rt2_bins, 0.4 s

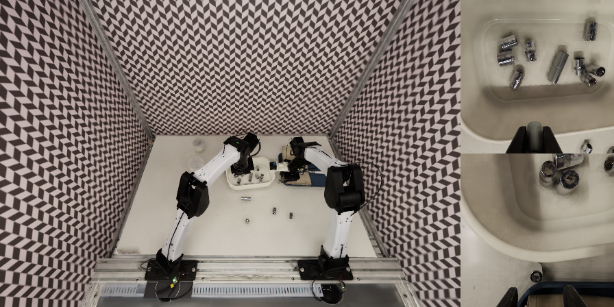R 399 -199 48, 0 33 -94, 100 -2 0, 37. L 386 6 113, 14 -11 -98, 11 -99 13, 13. Camera -111 55 882, 63 1 -78, 0 -100 -2

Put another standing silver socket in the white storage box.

0 128 128 128 128 128 128 146 128 128 126 130 129 127 255
